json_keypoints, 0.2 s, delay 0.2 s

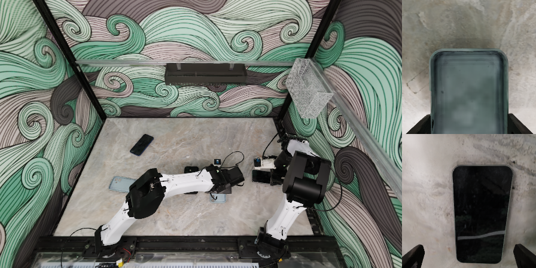R 300 -396 59, -3 14 -99, 99 -15 -5, 92. L 249 -133 50, 41 -7 -91, -3 -100 6, 74. Camera -137 -51 883, 65 0 -76, 0 -100 0
{"right": {"points": [304.2, -413.4, 177.4, 245.0, -388.1, 61.7, 355.7, -404.4, 55.7]}, "left": {"points": [199.2, -124.6, 158.9, 247.6, -179.3, 52.8, 250.0, -86.0, 47.0]}}

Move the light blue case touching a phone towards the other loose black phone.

{"right": {"points": [308.5, -403.2, 156.1, 258.7, -379.3, 35.7, 369.8, -396.9, 38.8]}, "left": {"points": [192.9, -141.1, 142.3, 243.4, -181.1, 34.2, 243.3, -105.6, 32.6]}}
